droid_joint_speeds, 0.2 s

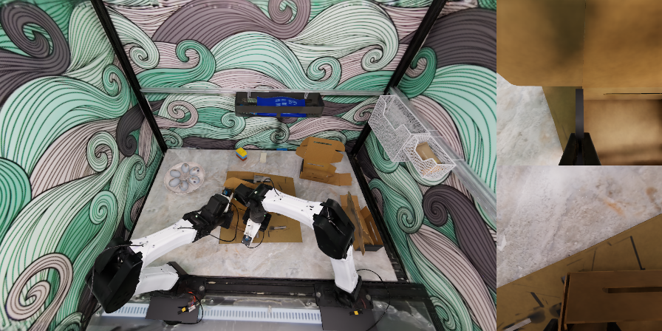R joints 55 117 93 -63 -1 -105, 230 22 66, 2 5 -100, 36 93 5, 46. L joints -34 70 33 -13 -10 -11, 276 147 87, 62 -23 -75, -35 -94 0, 6. Camera -139 30 882, 65 4 -76, 5 -100 -1

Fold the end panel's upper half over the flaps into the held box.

[0.01, -0.02, -0.02, 0.01, 0.00, 0.00, 0.61, 0.00, 0.00, 0.00, 0.00, 0.00, 0.00, 0.99]
